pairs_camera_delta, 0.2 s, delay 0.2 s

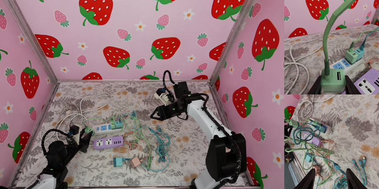R 72 104 831, -68 34 65, 66 -10 75, 55. L -279 192 841, 38 -55 74, 92 30 -25, 39. Camera 887, 0 -65 -76

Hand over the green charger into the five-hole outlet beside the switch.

R: position x=+13 y=+20 z=-11 rotation rx=+3.8 ry=-3.0 rz=-11.8 grip=+1 | L: position x=+17 y=-18 z=+25 rotation rx=+0.2 ry=-9.2 rz=-10.7 grip=-39
